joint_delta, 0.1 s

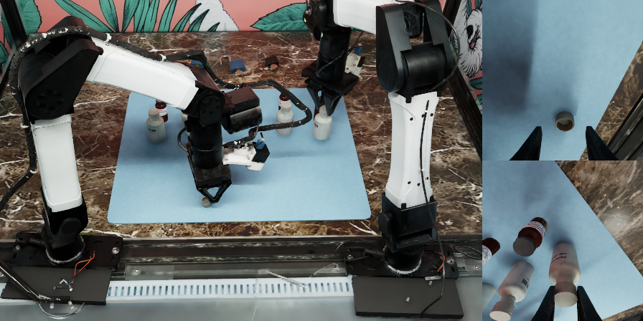R joints 18 109 87 -68 0 59, 335 -184 88, -2 0 -100, -64 -77 1, 22. L joints -61 96 60 -52 0 10, 133 48 44, 0 -2 -100, -95 -30 0, 44. Camera -576 -33 862, 69 2 -72, 3 -100 0

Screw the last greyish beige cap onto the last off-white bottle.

R500500500500500501478 L500502498483497495499
